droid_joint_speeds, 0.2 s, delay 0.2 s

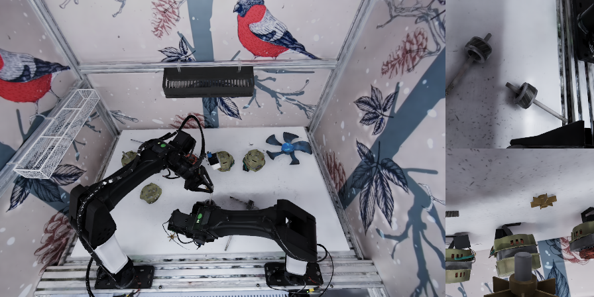R joints 75 101 70 -47 50 -96, 216 -1 132, 76 -8 -64, 20 97 13, 44. L joints -33 101 91 -64 46 39, 248 -7 217, -22 -69 -69, -94 -4 35, 32. Camera -121 -56 880, 64 0 -77, -2 -100 -1

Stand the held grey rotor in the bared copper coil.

[0.00, 0.00, 0.00, 0.00, 0.00, 0.00, 1.00, 0.00, 0.00, 0.01, 0.00, 0.00, 0.00, 0.66]
